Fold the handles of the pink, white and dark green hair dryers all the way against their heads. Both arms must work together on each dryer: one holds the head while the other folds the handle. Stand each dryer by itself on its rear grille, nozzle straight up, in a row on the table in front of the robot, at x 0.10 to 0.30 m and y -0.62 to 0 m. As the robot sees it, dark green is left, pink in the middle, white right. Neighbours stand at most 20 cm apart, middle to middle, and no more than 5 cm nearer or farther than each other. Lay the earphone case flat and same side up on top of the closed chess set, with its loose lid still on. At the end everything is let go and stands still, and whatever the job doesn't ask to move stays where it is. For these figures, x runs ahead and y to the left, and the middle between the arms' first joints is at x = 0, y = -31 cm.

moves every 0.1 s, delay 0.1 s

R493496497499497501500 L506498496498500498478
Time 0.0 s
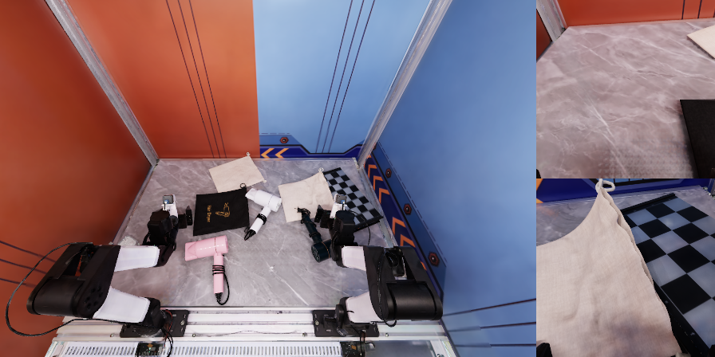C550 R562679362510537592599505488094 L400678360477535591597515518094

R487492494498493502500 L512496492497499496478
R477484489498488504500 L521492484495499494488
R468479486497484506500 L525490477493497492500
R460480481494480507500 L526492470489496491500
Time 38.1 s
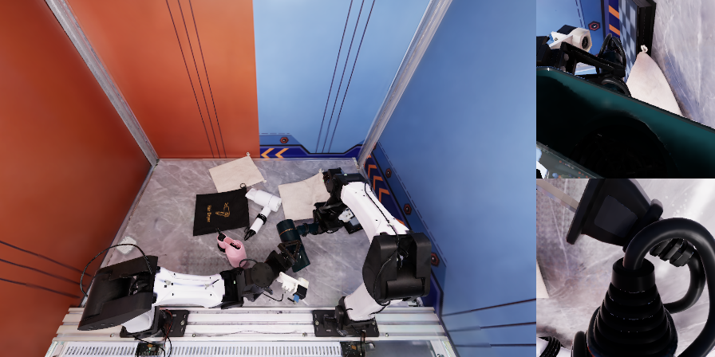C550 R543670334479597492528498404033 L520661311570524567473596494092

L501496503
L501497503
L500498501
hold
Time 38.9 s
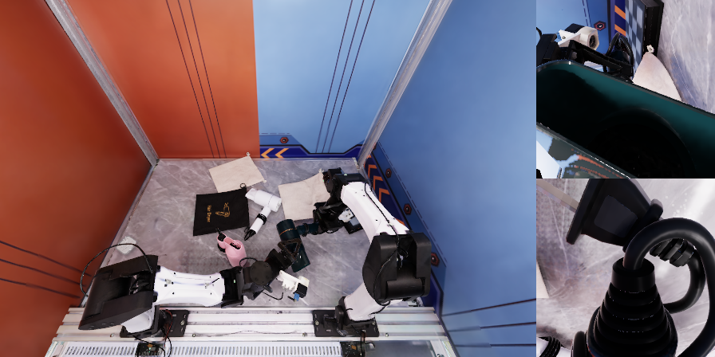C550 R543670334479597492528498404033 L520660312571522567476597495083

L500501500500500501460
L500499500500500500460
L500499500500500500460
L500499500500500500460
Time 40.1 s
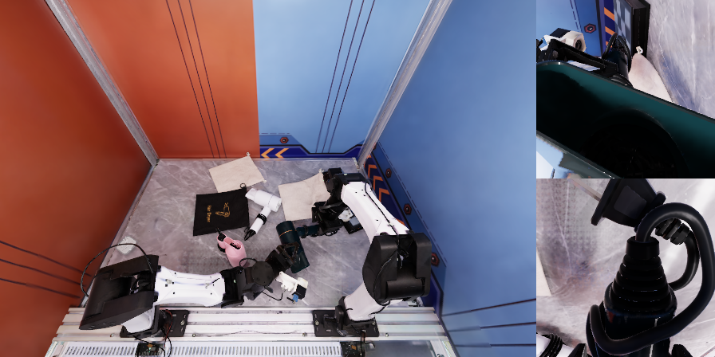C550 R543669334478597493527499404051 L520664311571527566470595493064

R502502499 L502483502502498492490
R502502499 L503481502502498492490
R505490499 L503481502502498492490
R507478500 L502483502502498493490
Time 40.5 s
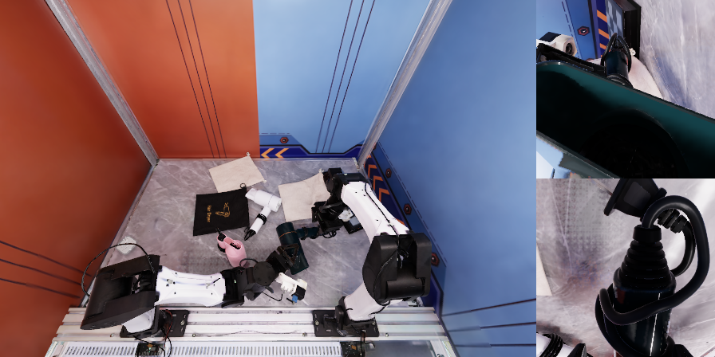C550 R543669334478597493527499404052 L520665311570528565469595493064

R508470501 L502485502501499494490
R510470499 L501489501501499495490
R504483505496500499500 L501492500500500497490
R498495513495501499500 L500494500
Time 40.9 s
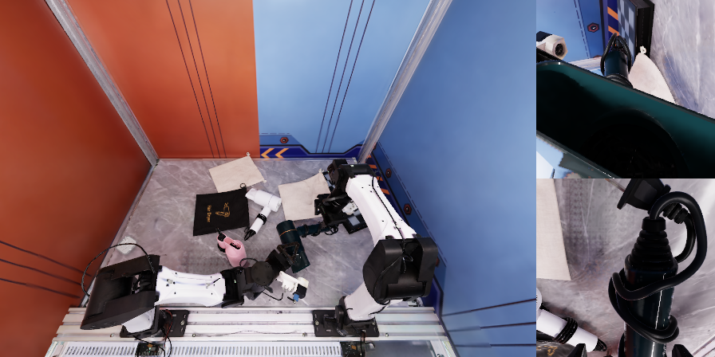C550 R544659337478597496526502404052 L520662312571524566473596494064

R490503527495502499500 L500497499
R486505536496504499500 L500497499
R484504535497504499500 L500497499
R485503529497505499500 L500497499
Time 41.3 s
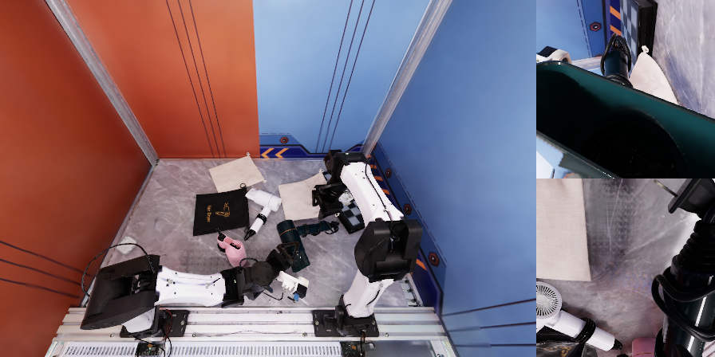C550 R542659347478597494525500403052 L520662312571523567474596494064

R489514512497504499500 L500497499
R490525501497503500500 L500498499
R488541495497502500500
R486550497
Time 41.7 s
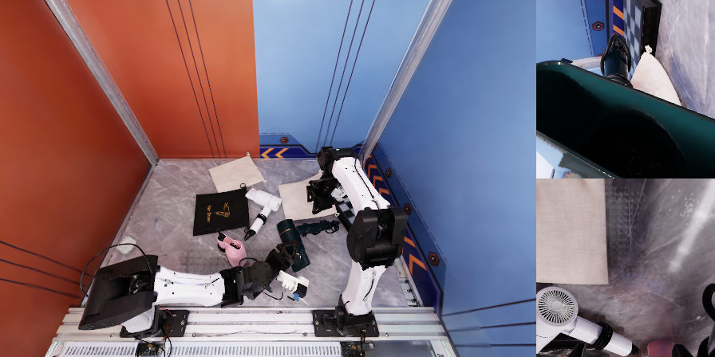C550 R539664351478597491522496403052 L520660312571522567475597494064

R495536496502503500500 L501503500
R506519495504506500500 L501503500
R518505487504510500500 L501502500
R525498478504512499500
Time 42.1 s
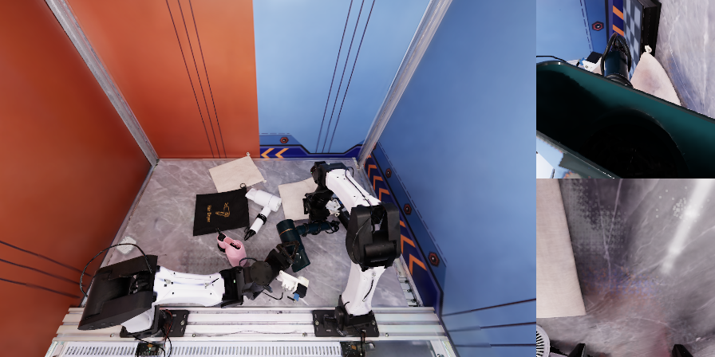C550 R538677347479597487520491402052 L520661312571523566475597494064

R530498467501516499500
R530500458497518498500 L498500505501497500490
R522501451495520498500 L496499508501496500490
R514500446493521498500 L495498509502495500490
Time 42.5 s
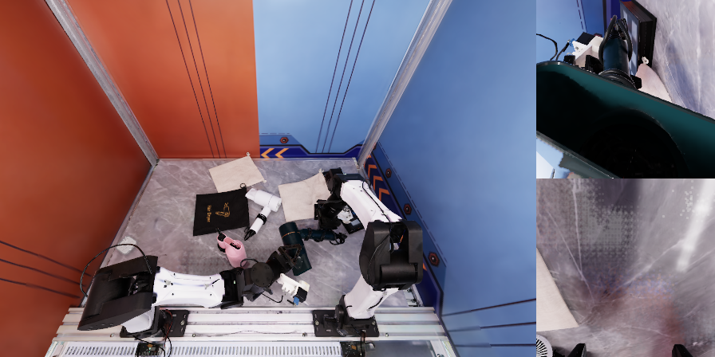C550 R546676339477597495504496400052 L521661309574524563474596494064

R498498445492519498500 L495498510502495500490
R487496446490518498500 L495498510502495499490
R476496457491512498500 L496497508501496499490
R469496465491508499500 L498498505501497499490
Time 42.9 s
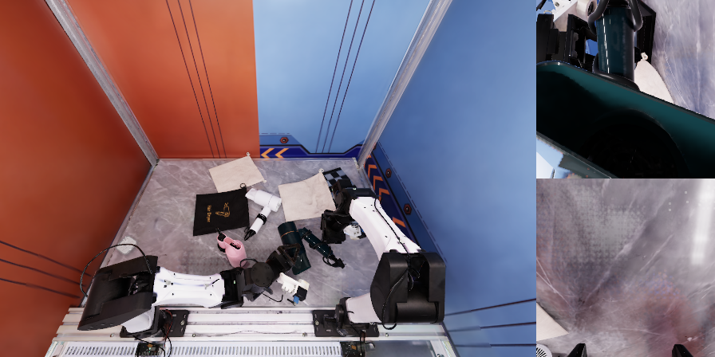C550 R547674327478598499486496401052 L520661311572524565474596494064

R473498473491505500500 L501498500
R478500478491505500500 L505498495500503499490
R488501482492504500500 L508499492499505498490
R492501486494503500500 L508499491499506498490
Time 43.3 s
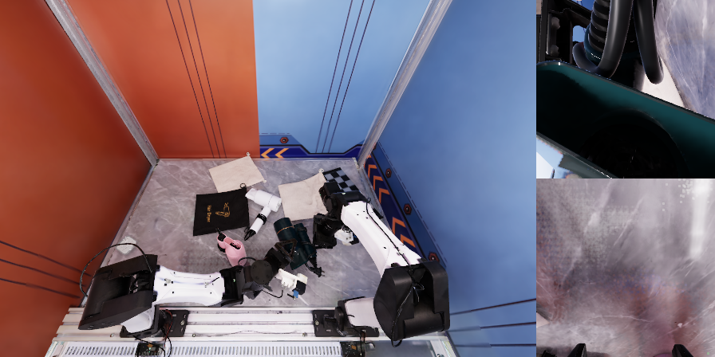C550 R540672323479598497483493402052 L518661314567523570473596494064

R494501487494502501500 L508499491499506498490
R493501488495501502500 L508499491499506498490
R493501488495500502500 L507498492499505498490
R492501488495500502500 L507498492499504498490
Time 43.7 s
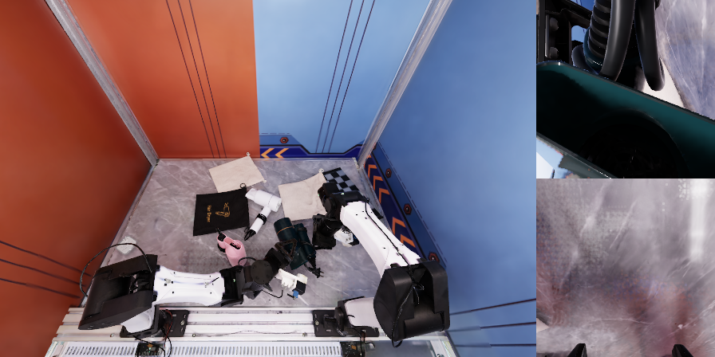C550 R540672323481598496480492402052 L518661314568523570473596494064

R492501489496500502500 L506498493499504498490
R492501490496500503500 L506498494500504498490
R492500490496499503500 L506498495500503498490
R491500490496499503500 L506498494500504498490
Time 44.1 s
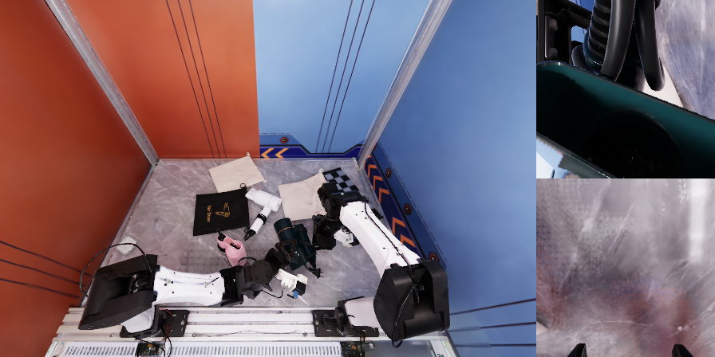C550 R540673322482598496480492402052 L518661314568524569473596494064

R502492495496499503500 L506498494500504498490
R512484500496499504500 L506498494500503498490
R522472506499497506500 L503492494497504497490
R530466512503495507500 L497490496495504498490
R517469508511487508500 L478473502487503494490
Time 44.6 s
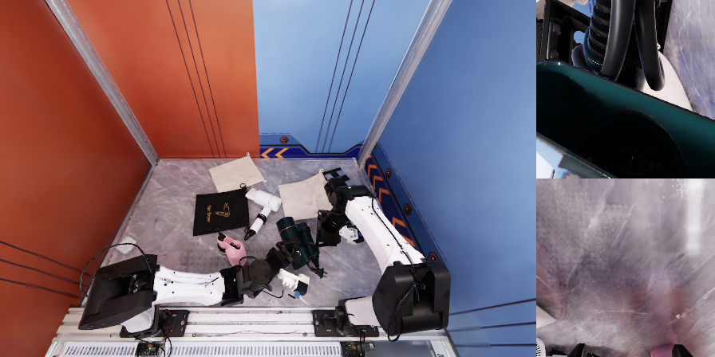C550 R544667324478597496479491403052 L520658313572519567479598495064

R500475503517480510500 L461452508480502489490
R485479498523475511500 L443443518476498486490
R480479498527474512500 L433452522473496486490
R477480500531473511500 L429480521470494491490
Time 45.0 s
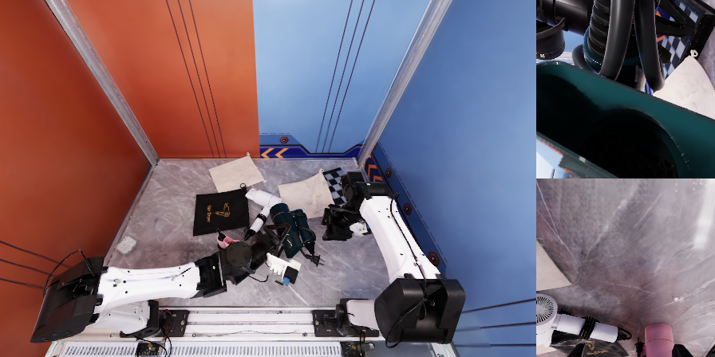C550 R545658325468594506494504400052 L510635317576511564500599483064

R476480504533472510500 L429503520467495496490
R475479505536472509500 L427518518465493498490
R473477505538471508500 L425522517465491497490
R471476503539470507500 L424526513466489495490
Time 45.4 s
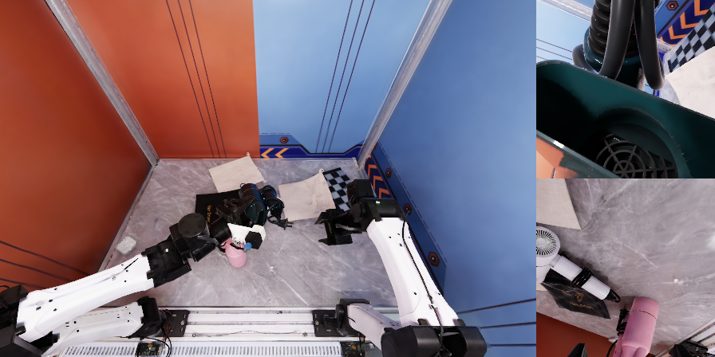C550 R538652322454586522515532406052 L486621328571511569521591464064

R470474502540470506500 L425529510466488493490
R471473501541470505500 L428538505466487493490
R471473499542471505500 L432546501465487493490
R472471497543471505500 L437558495464489492490
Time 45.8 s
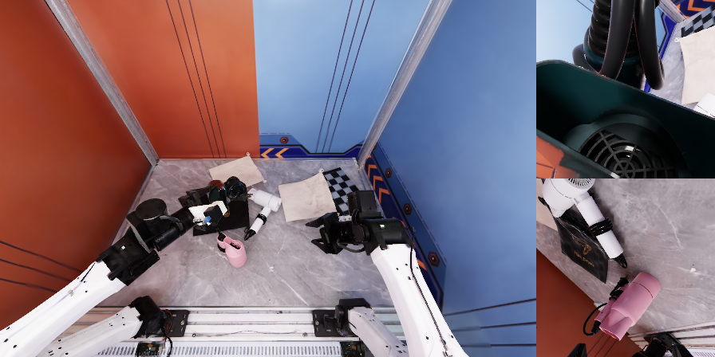C550 R530646319441573534534561429052 L459619335560517578541577451064

R471470495544470505500 L439568490462489491490
R472469494544471504500 L447581482460492489490
R472469492545471505500 L456587474458495486490
R472467489545472505500 L470594463458501480490
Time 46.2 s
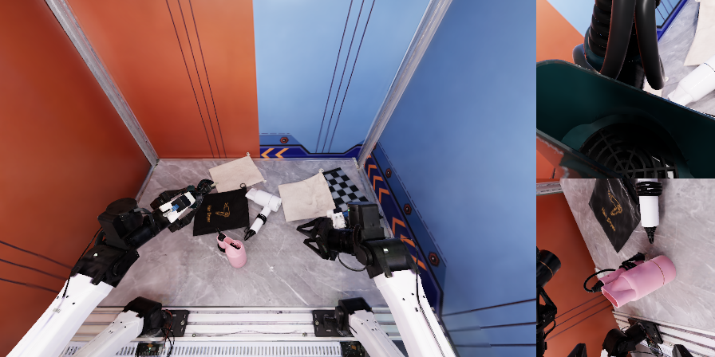C550 R522640314427556539545582465052 L436628337548529583559559445064

R472466487546471506500 L481596455458504476490
R472464486546471508500 L499594447462510471490
R473463485546471509500 L513589442465514467490
R476465486542473510500 L521574450473514472490
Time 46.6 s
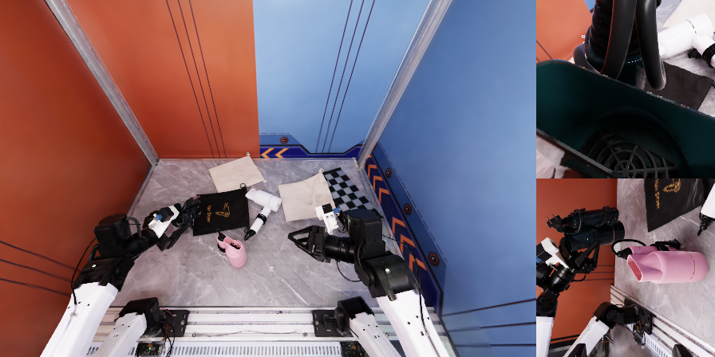C550 R514632307414538534543590508052 L424652330551542575571529436064

R478465487539475510500 L523560460480513478490
R483469490533479509500 L521544471487511485490
R486473493528482508500 L517537479490509489490
R490479496523487507500 L513531482490506491490
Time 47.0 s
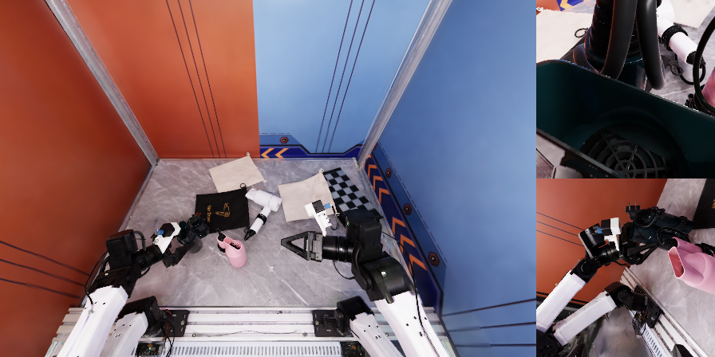C550 R508626302405523521529587540052 L427667323562542567570510429064

R492484498519490506500 L511528482490505492490
R494487498516493505500 L511524481490505493490
R495489499514494504500 L511523480489505492490
R497492500512496503500 L511523479487505492490
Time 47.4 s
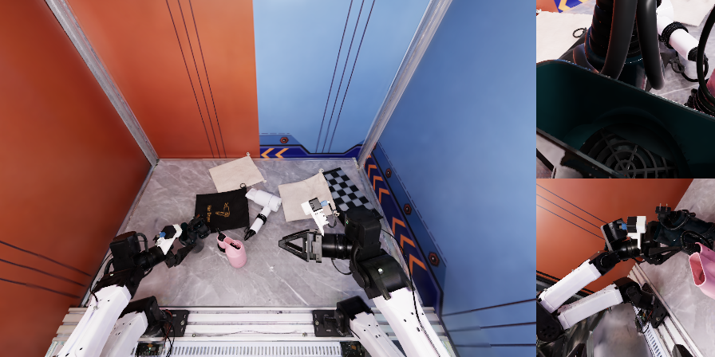C550 R506622301402517514522583551052 L427670324563540567569512429064

R498493502510497502500 L512523478487505492490
R498494502510498502500 L512523478486505492490
R499495502509498502500 L512523478486505492490
R499494502509499502500 L512523477486505492490
